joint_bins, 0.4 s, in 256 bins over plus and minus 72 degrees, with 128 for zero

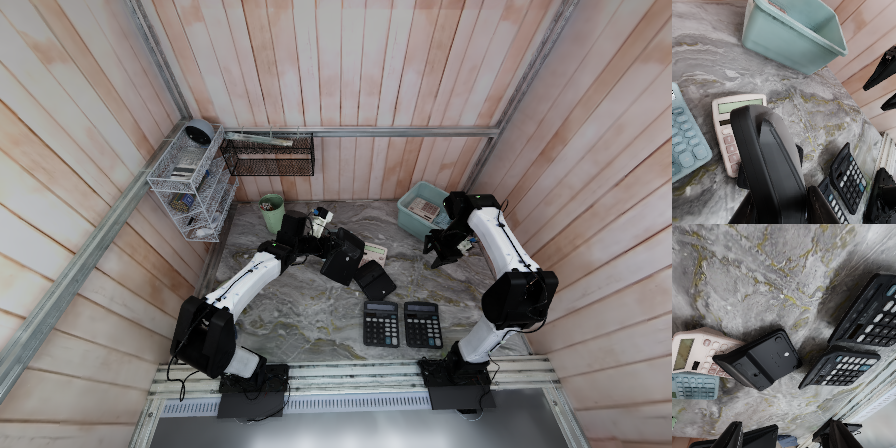R joints 0 99 97 -91 -17 78, 294 -254 197, -6 30 -95, -98 -21 0, 49. L joints -23 85 63 -14 38 -14, 338 45 228, 35 -81 -47, -61 -57 54, 27. Camera -120 66 893, 63 -2 -78, -3 -100 0

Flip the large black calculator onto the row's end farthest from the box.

136 131 151 128 122 113 146 106 124 133 130 88 162 0
